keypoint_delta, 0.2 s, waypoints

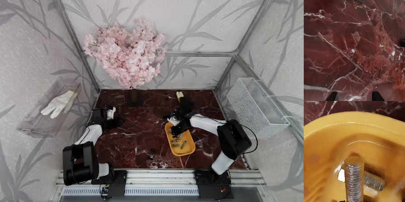R 167 834 388, -27 96 6, 82 20 54, 22. L -208 763 440, 51 66 55, 82 -57 -9, 33. Camera 880, 1 77 63, 100 -1 0

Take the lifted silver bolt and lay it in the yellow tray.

R500500501517504512482495489 L498495501509495498503502500
